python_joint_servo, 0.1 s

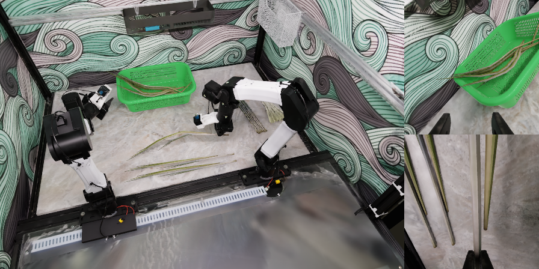R joints 35 75 52 -61 -3 -43, 179 -166 97, 6 10 -99, 98 -19 4, 6. L joints 9 86 35 38 40 42, 412 255 190, 83 -53 -17, -53 -65 -54, 41. Camera -509 94 929, 63 -17 -75, -26 -97 0
right.servo_j([0.607, 1.314, 0.908, -1.065, -0.051, -0.757])
right.gripper.move(0.006)
left.servo_j([0.159, 1.504, 0.613, 0.667, 0.705, 0.730])
left.gripper.move(0.041)

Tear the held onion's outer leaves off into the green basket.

right.servo_j([0.558, 1.278, 1.027, -1.187, -0.097, -0.704])
right.gripper.move(0.003)
left.gripper.move(0.042)
